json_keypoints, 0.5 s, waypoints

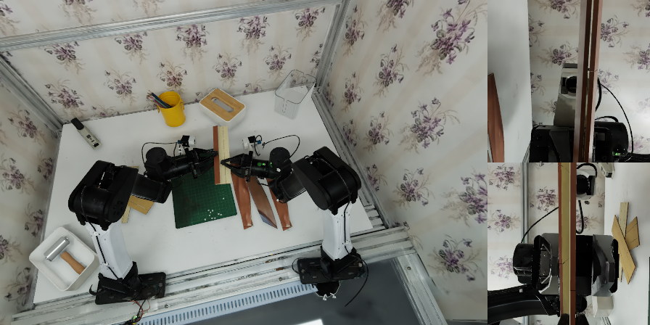R 334 -4 145, 26 97 0, 1 0 -100, 2. L 365 28 140, 26 -96 -2, 4 -1 100, 28. Camera -96 -36 877, 50 -3 -86, -9 -100 -1
{"right": {"points": [302.9, -119.4, 145.0, 333.8, -3.5, 156.4, 334.0, -3.5, 134.4]}, "left": {"points": [333.5, 144.2, 142.8, 365.9, 28.1, 163.9, 364.1, 28.8, 116.0]}}

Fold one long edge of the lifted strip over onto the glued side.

{"right": {"points": [302.7, -120.7, 142.3, 334.2, -4.8, 150.5, 333.8, -5.0, 130.5]}, "left": {"points": [330.3, 145.1, 142.2, 363.0, 29.3, 164.5, 361.8, 29.7, 116.6]}}
